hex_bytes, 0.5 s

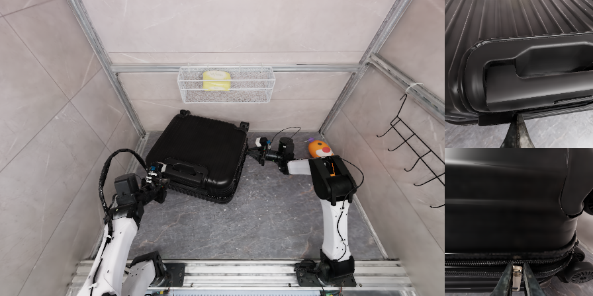R 133 691 552, -93 14 34, 33 -8 94, 13. L -228 628 348, 36 53 77, 91 -1 -42, 0. Camera 802, 0 77 64, 100 0 0

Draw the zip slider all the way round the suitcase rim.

80280C8007F47FE806DC17FA803800800800800FFF
